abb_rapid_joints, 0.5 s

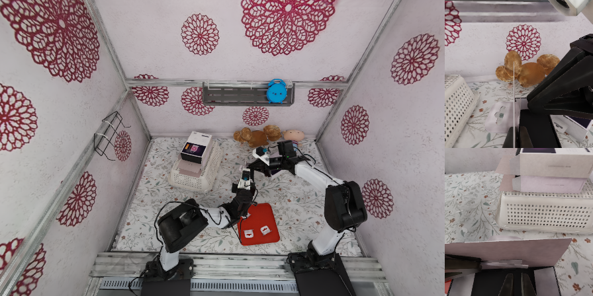R joints 11 101 71 -20 -56 -41, 383 -81 194, 19 88 -43, 97 -22 -2, 7. L joints -60 107 51 51 -47 -4, 340 -43 192, 97 -23 -6, -23 -97 -1, 4. Camera -119 87 937, 65 -3 -76, -5 -100 0
T_ROB_R: MoveAbsJ [11.3,100.6,70.9,-19.8,-55.9,-41.0], vmax, fine, tool0;
T_ROB_R: g_MoveTo 6.5;
T_ROB_L: MoveAbsJ [-59.8,107.4,50.6,50.7,-47.0,-4.1], vmax, fine, tool0;
T_ROB_L: g_MoveTo 3.6;

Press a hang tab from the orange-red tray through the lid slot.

T_ROB_R: MoveAbsJ [13.6,101.9,71.7,-16.9,-54.2,-38.0], vmax, fine, tool0;
T_ROB_R: g_MoveTo 5.5;
T_ROB_L: MoveAbsJ [-59.9,107.5,50.1,51.2,-47.0,-4.1], vmax, fine, tool0;
T_ROB_L: g_MoveTo 0.0;
